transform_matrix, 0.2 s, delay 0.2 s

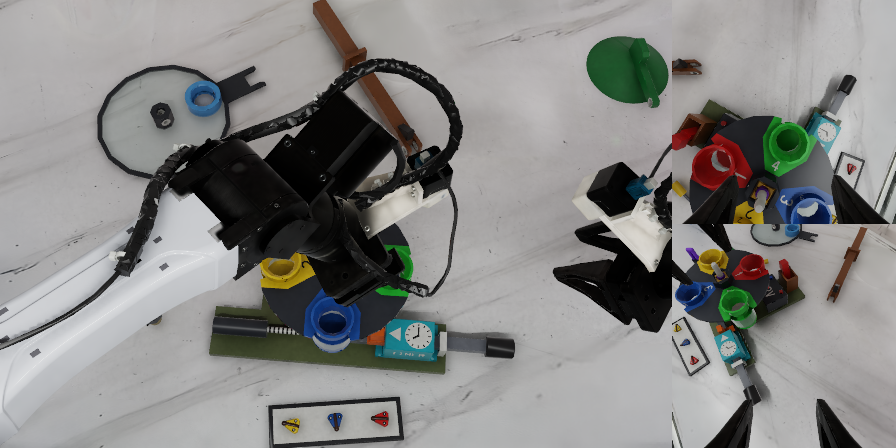R 249 -230 190, 40 62 -68, 82 -57 -4, 45. L 264 -30 179, 17 -45 -88, -91 -42 4, 65. Camera -10 16 853, 41 -1 -91, -1 -100 1
right matrix: 0.409 0.822 0.395 0.249 0.540 -0.568 0.622 -0.230 0.736 -0.041 -0.676 0.190; gripper: 0.045
left matrix: 0.384 -0.908 0.167 0.264 -0.792 -0.416 -0.446 -0.030 0.475 0.039 -0.879 0.179; gripper: 0.065

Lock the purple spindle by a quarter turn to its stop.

right matrix: 0.505 0.724 0.470 0.318 0.509 -0.690 0.515 -0.203 0.697 -0.022 -0.717 0.169; gripper: 0.044
left matrix: 0.699 -0.667 0.259 0.260 -0.598 -0.743 -0.299 -0.013 0.392 0.054 -0.918 0.190
